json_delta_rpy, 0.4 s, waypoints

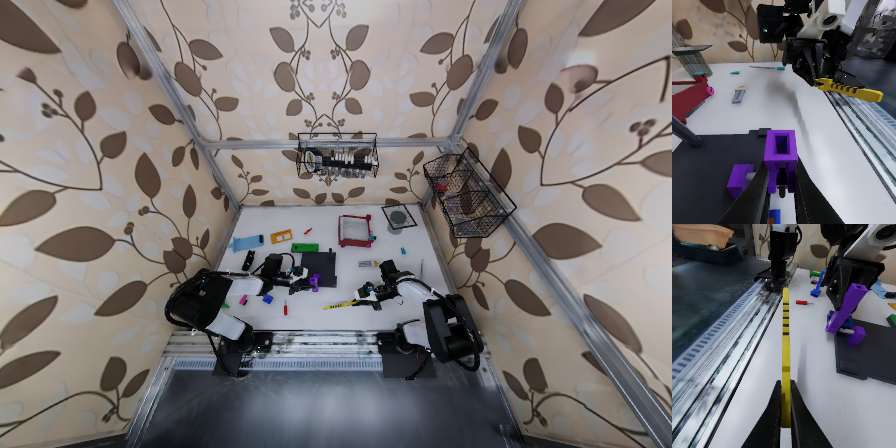R 125 -120 88, -18 88 -45, 97 23 8, 8. L 203 54 90, -3 -95 -31, -100 4 -1, 20. Camera -140 -64 896, 64 2 -77, 1 -100 -2

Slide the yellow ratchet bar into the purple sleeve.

{"right": {"position": {"x": -4.8, "y": 1.2, "z": -0.2}, "rotation": {"roll": 2.7, "pitch": -5.3, "yaw": 2.8}, "grip": 0.00}, "left": {"position": {"x": -0.4, "y": 0.4, "z": -1.0}, "rotation": {"roll": 0.2, "pitch": 0.4, "yaw": 0.1}, "grip": 0.00}}
